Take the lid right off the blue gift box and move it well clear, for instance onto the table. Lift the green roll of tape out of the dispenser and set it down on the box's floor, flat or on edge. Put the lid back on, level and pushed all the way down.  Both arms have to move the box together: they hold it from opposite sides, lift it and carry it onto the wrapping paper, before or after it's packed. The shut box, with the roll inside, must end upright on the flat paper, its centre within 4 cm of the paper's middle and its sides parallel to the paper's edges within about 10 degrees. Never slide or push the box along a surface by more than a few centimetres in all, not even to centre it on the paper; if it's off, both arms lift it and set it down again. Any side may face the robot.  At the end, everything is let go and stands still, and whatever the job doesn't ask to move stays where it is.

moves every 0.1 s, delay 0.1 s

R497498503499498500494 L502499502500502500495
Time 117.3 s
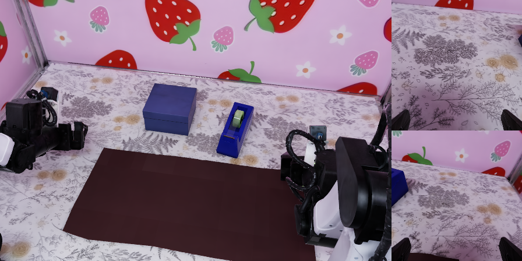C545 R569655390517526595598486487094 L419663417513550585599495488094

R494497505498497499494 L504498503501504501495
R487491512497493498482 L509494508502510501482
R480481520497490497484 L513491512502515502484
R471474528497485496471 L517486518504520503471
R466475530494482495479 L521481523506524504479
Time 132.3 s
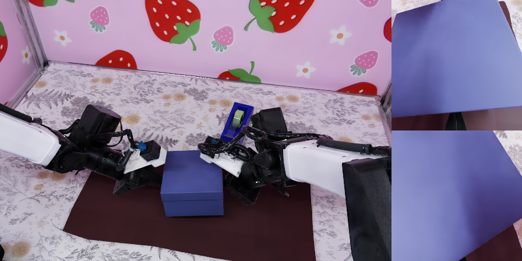C545 R519662371455581537545484588000 L485662370584555501492514401000

R500495493503498505500 L509501518507495496500
R500494494502498505500 L508501518507495496500
R499492496502498505500 L507500519506495496500
R498491497502498505500 L507498521506495497500
R498491497502498505500 L506498521506495497500
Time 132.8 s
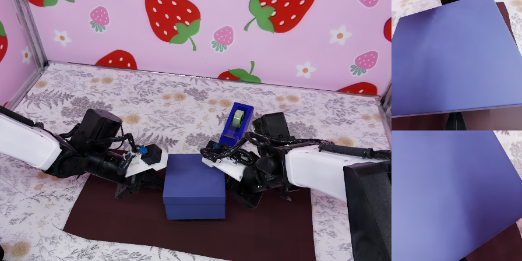C545 R520663370455581538544483588000 L486662369584554502492515401000

R497491497502498505500 L506499521506495497500
R497492498501498504500 L506498521506495497500
R497495498501498503500 L506497519506496497500
R497497498500498502500 L506492517506497496500
R498498498 L506488516506498495500
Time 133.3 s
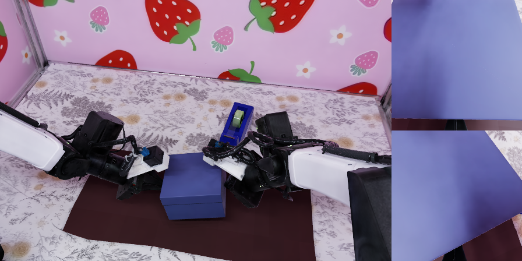C545 R519661370452579539544483588000 L485665370583556503494515401000

R499498498 L507488515506498495500
R499498498 L507488515506498495500
R499499498 L506489515506498495500
R500500498 L506490515506498494500
R500503498 L506492515506499494500
R501505498 L505494515506499494500
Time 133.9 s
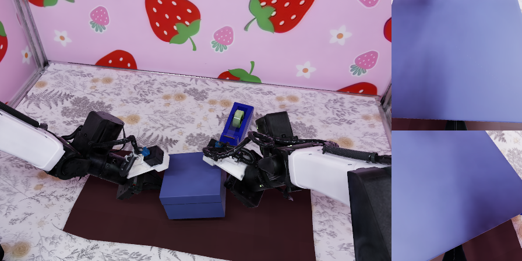C545 R519661370452579539544483588000 L486665371583556504494516401000

R501507497 L503496514505499495500
R502508498 L502497513505499495500
R502511497 L502498512505499495500
R503513497 L501500511505499495500
R503516497497500500500 L501502510505499495500
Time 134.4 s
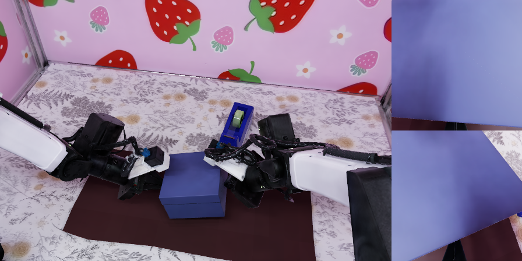C545 R519662370450577540543482588000 L486667372583555505495516401000

R503517497497500500500 L502503510505499495500
R504518497497501499500 L502503511505499495500
R504519497497501499500 L502503511505499495500
R504518497497501499500 L502502511505499496500
R504517497497501499500 L501502510504500496500
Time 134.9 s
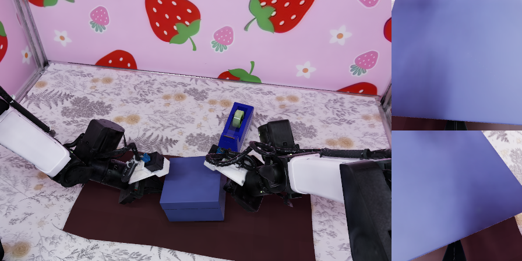C545 R519666371449576540543482589000 L486670372584554506496518402000

R504515496497501498500 L500502509503500497500
R505513496497501498500 L498502508503500497500
R506512496497501498500 L497501508503500498500
R507511495496501498500 L496501508503499498500
R512511494496501498500 L491501508503499498500
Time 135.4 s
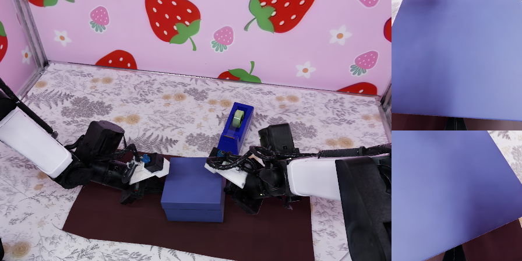C545 R519667371449576541543482588000 L486671373585553506496518402000

R517511493496501498500 L486501509503499498500
R521511493496502497500 L484501508
R524513492495503496500 L482501509
R521513492494501497500 L484501508499500500500
R519514491493499499500 L487499507497501501500
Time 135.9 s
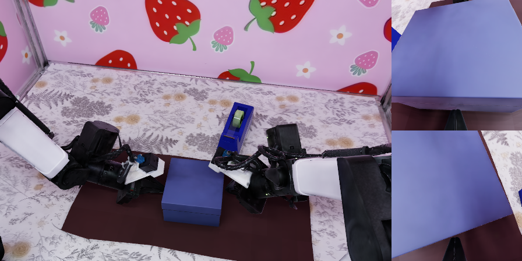C545 R520666371444572540540482590000 L484671373586551506495520402000

R517515489492495504500 L488498506493503501500
R516515489491492508500 L489496506491504502500
R514513489491490511500 L490493506489505501500
R511508490492487513500 L488495504487506502500
R509507488492486514500 L488496501486506502500
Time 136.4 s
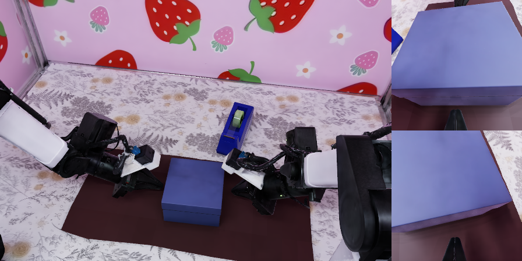C545 R524667370431564532533489594000 L482669374586550497490512401000

R507507486491485515500 L488498499486506503500
R505504483491488512500 L490500497489504503500
R502502481490490510500 L491501497491502503500
R501500481490494505500 L492503498493500503500
R501501483489498501500 L493501501495499503500
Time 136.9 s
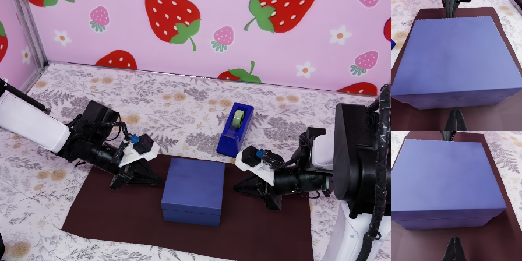C545 R524665371415549520518491598000 L482666374586550486483502401000

R504505484488500499500 L494500503497499502500
R505508485488501497500 L494500504498499502500
R507508487488502497500 L494500504
R507509488488502496500 L495500504
R507509488489502496500 L495499505
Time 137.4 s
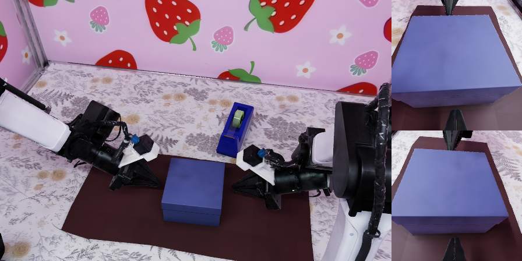C545 R523664370413546517515492598000 L481666373585550485483499402000

R507509489489502496500 L495499505
R507509489490502496500 L496500504
R506509491491502496500 L497500502
R504508492492501496500
R502506494495500497500
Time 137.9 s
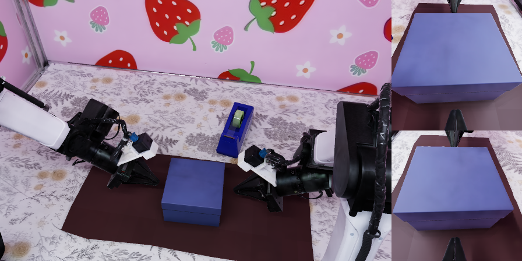C545 R524665368414549516516497599000 L480666374584551485483498401000

R501504496497500499500
R501503498
hold
hold
hold
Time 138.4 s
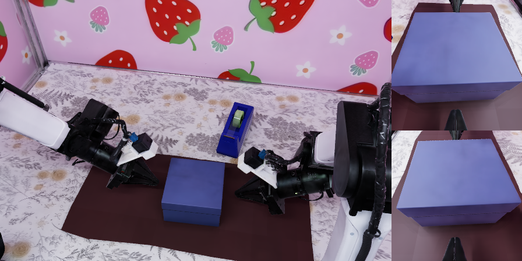C545 R525666367415551514517501599000 L480666374584551485483498401000

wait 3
R497499502500499500500 L502499499500498500500
R494499503 L504498498500496500500
R490499505500497500500 L507497496500495500500
R486499507500495500500 L508500494499494501500
R485497507500496500500 L508504493498495502500
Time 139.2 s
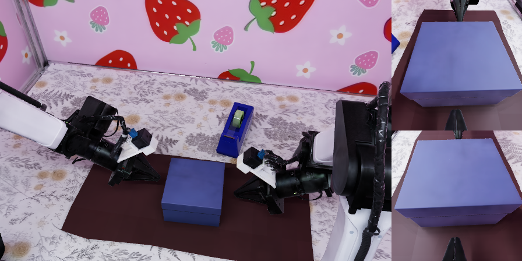C545 R524666368415551513515500599000 L481663375586549488486500401000

R487496505 L507506495498495503500
R489495503 L506506497499496503500
R490494503 L505506497499497503500
R490493503 L506505497499497503500
R490492503 L507504498500497503500
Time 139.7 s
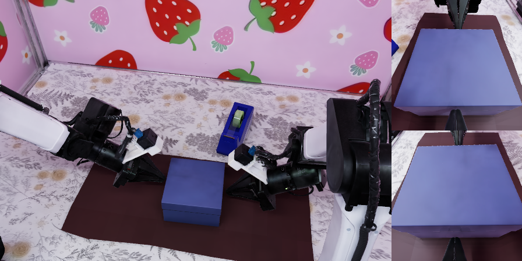C545 R520666369414551509512503599000 L484662374587549489488499401000

R489491503 L508503498500497503500
R489491503 L509502499501498502500
R489491502 L509502499
R487490501503499501500 L511501498
R486490500504498502500 L512500498
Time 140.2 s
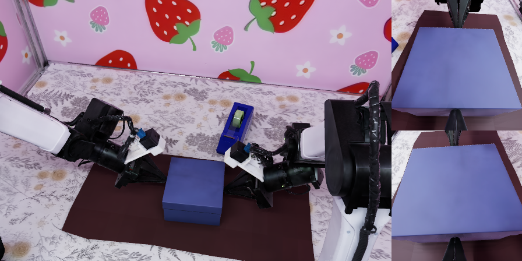C545 R519666370416553510514504599000 L485662374586550490490497401000

R486490500504498503500 L512500498
R486490499504497503500 L512500497
R486490499504497503500 L512500497
R486489499504496503500 L511499497
R486489499505496503500 L511500497
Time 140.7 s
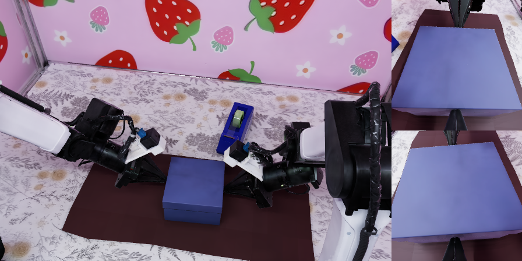C545 R519666370417554511516505599000 L485662374586551490491496400000

R486489499505496504500 L511500497
R486489498505496504500 L511499497
R486489498505496504500 L511499497
R485486499504496504500 L511497495501501501500
R484483499503496504500 L511495493500501502500
R484478499503496504500 L511489493
R484473499503496504500 L511482493
R485466499503496504500 L512476494
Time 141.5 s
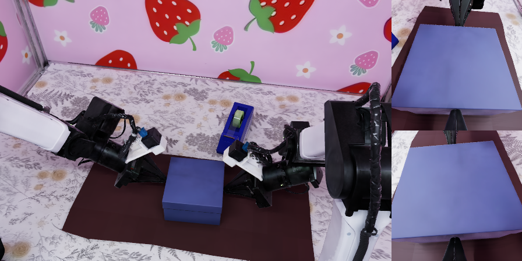C545 R518665370417555510516506599000 L484661373584553491492494400000

R485461499504497505500 L512472495502502498500
R485457499504497506500 L512470495502502498500
R485455498503496506500 L511470494501503499500
R485458497503496506500 L511473494501503499500
R484461496503496506500 L511477494501503499500
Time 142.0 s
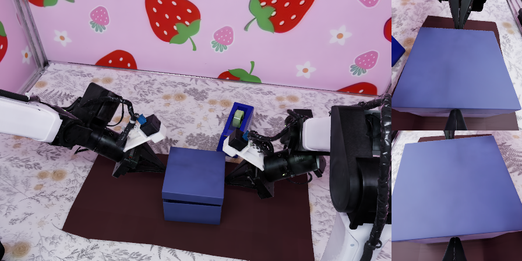C545 R519657371418557511516504599000 L485652374584553491493495400000

R484469494503496507500 L510487493
R484475495502496507500 L510493493
R484478497503496507500 L510496493
R484479498503496507500 L511497494
R484479499504496507500 L511496494501502498500
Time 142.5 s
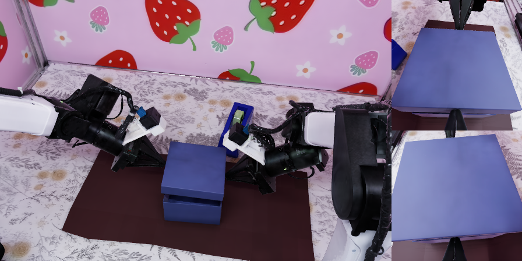C545 R519654370418557510516505599000 L485649374584553491493495400000

R485479499504496507500 L511496495502503498500
R485479499505496507500 L511496495502503498500
R485479500505496507500 L511496495502503498500
R481479505506496506500 L510493496502503497500
R478478510507496505500 L508491498502504496500
R471475516506496506500 L501487504502504496500
R465472522506495507500 L495483510503503496500
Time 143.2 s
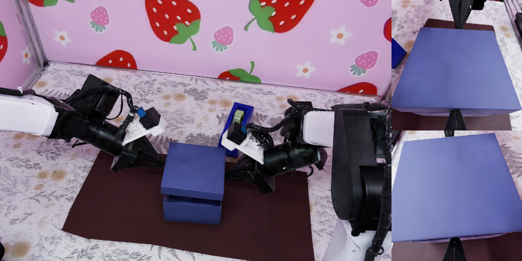C545 R518654371420559510516505598000 L484649374584554491494494400000

R457471527506495508500 L488486515502504496500
R451473530505495509500 L483491517500504496500
R459477521504495508500 L490495509500506496500
R458480522504496508500 L489499508499506496500
R456482525504496508500 L487503508498507497500
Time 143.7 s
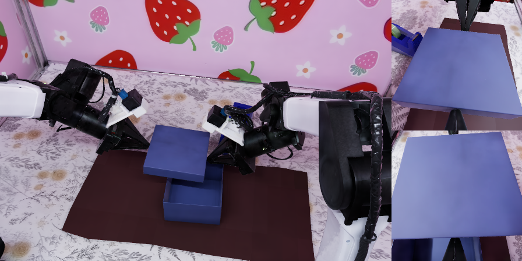C545 R509651380420559509515505599000 L475645384584553496498496400000

R457482526505495508500 L487504508498507497500
R454482529506495508500 L484504511498506497500
R453482530507495508500 L483504510498507496500
R455482527508496508500 L485505507497506496500
R454482529508496507500 L483506508496506496500
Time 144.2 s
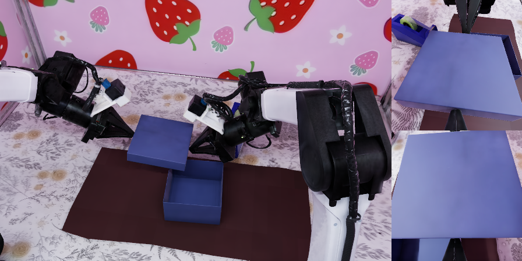C545 R498652389419558507513507599000 L465645393585553499500498400000

R453482530507496507500 L482507508496506496500
R455481529508496507500 L484506507496506496500
R454484527506495506500 L482508507495505497500
R453486525504495506500 L481509507494505497500
R458486522504496505500 L485509505494505497500
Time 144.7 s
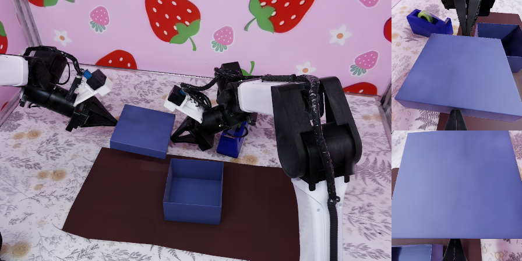C545 R485653400418557505511507599000 L452645404585553501500502400000

R457491520504496505500 L484514505493504496500
R457495520504496505500 L484519504492504496500
R462493518505496505500 L489517501492504496500
R462497519506496506500 L489524501492504498500
R462499520507496506500 L488528500492504498500
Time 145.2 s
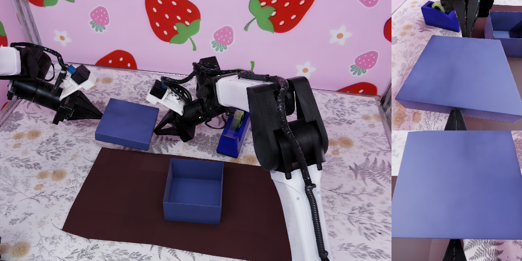C545 R476657407418557503509508599000 L443649411585552502501502400000

R465495519508497506500 L492525499493503498500
R464499517508496506500 L490529498492503499500
R465498515508497505500 L492528497492503499500
R466497519508497506500 L492528500492502499500
R468498515507497505500 L493528498491502499500
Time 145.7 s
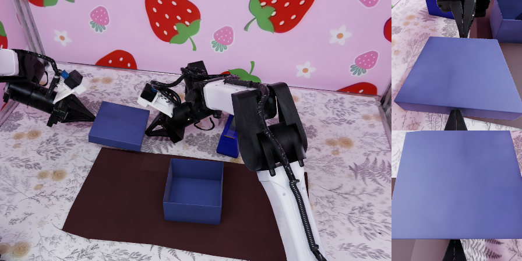C545 R469665414418557502508508599000 L436655416585552502500504400000

R470496511506497505500 L495526495491502499500
R473493508505497505500 L497522493491502499500
R475492506505497504500 L498520492491502499500
R476491504504497504500 L500519491491502499500
R478490502504497504500 L502518490490502499500
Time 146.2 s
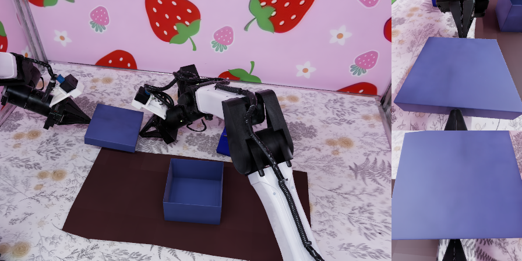C545 R465670418418557502507507599000 L432660420585552503501504400000

R478491502504497504500 L502518489490502499500
R478491503504497504500 L501518490490502499500
R477491504504497504500 L500519490490502499500
R478490501504497504500 L502517489490502499500
R481488499504497504500 L504516487489502499500
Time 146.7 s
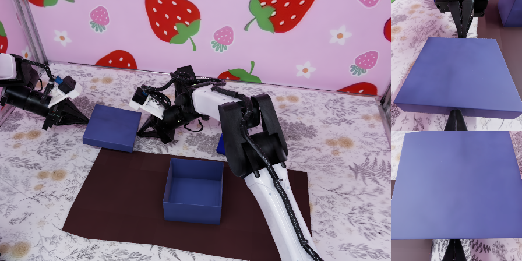C545 R463672419418557501507508599000 L430663421585552503501505400000

R482486498504498504500 L506514486489502499500
R482485499505498504500 L506513486489502499500
R483485499505498504500 L506513486490502499500
R483485499505497504500 L506513486490501499500
R483485499505497504500 L506512486490501499500
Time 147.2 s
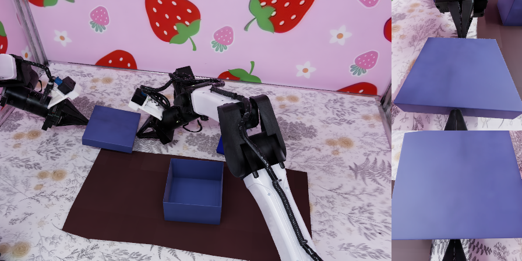C545 R463672419418557501508509599000 L429664421585552502500504400000

R483485499505497505500 L507509488492501499500
R484485499505497505500 L507506489493501499500
R484485499505497505500 L507505490494502499500
R484484499505496505500 L507505490495502499500
R484484499506496505500 L507505491495502499500
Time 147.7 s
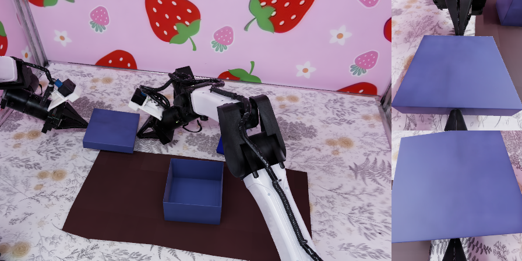C545 R463673420418558502509509599000 L429665420586552500500500400000

R484484499506496505500 L507503492496502500500
R484484498506496505500 L507503493496501500500
R484484498506496505500 L507502493497501500500
R484484498506496505500 L507502493497501499500
R482492498507496506500 L508513492
R480499498508496506500 L509524491499501500500
R480502497508496506500 L509531491
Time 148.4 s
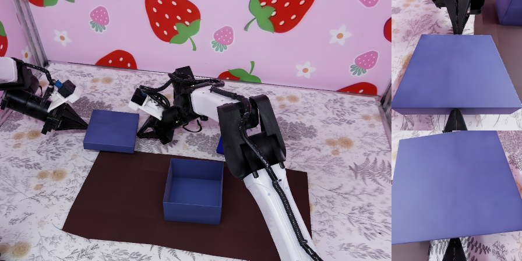C545 R463673420419558502509508599000 L429666420586552500500499400000

R479501497508495506500 L508533492
R478498497508495506500 L508527495499502499500
R478497495507494506500 L508520495
R493495493506494506500 L499512495
R509496491504494506500 L488506495
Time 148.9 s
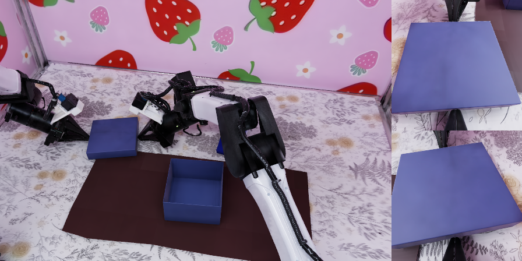C545 R463677421418558506510504599000 L428676419585553500500499400000

R510495490503494505500 L489504495
R515493493502496503500 L485498499
R521496498 L482492504
R525491501501499501500 L484492505501498499500
R525486502500498501500 L487494503
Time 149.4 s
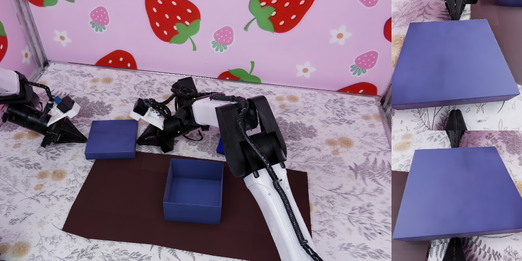C545 R462678418415553502503501600000 L425676418586551497497499400000

R529472504 L492496499
R530458504499499500500 L494496500499498499500
R527453505 L494496501
R527442504500503501514 L494496502
R528438502499507500507 L494496502
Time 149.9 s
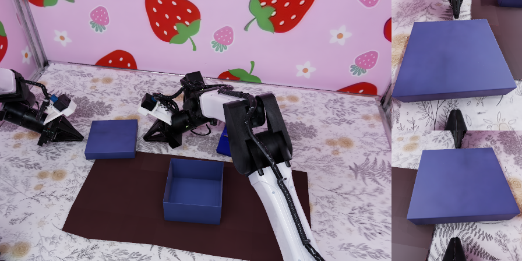C545 R468673418415553499500503600001 L424676418586551497498499400000

R525450501498506500500 L494497502
R529463502495513497500 L494497503
R534478503491520495505 L495497502
R539486503488526493512 L497497502
R541482510491529492511 L500498501
